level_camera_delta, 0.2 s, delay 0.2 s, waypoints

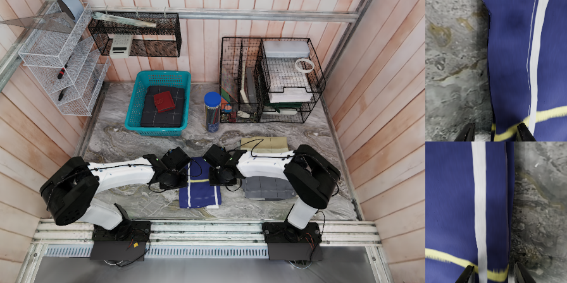R 25 889 377, -23 96 18, 97 22 7, 33. L -121 889 366, 19 96 21, 98 -21 7, 34. Camera 909, 1 85 53, 100 -1 0

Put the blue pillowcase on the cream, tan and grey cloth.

R500509500499499499467 L500506501500499500466
